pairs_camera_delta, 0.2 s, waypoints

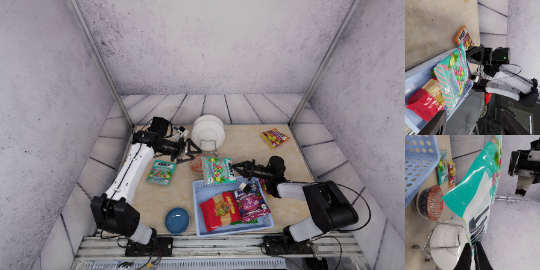R 154 153 823, -96 -17 22, -6 -63 -77, 2. L -32 82 721, 87 28 40, 49 -50 -72, 59. Camera 900, -1 -66 -75

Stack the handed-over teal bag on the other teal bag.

R: grip=-2 | L: position x=+1 y=+7 z=+3 rotation rx=-0.2 ry=-1.3 rz=-0.7 grip=+1
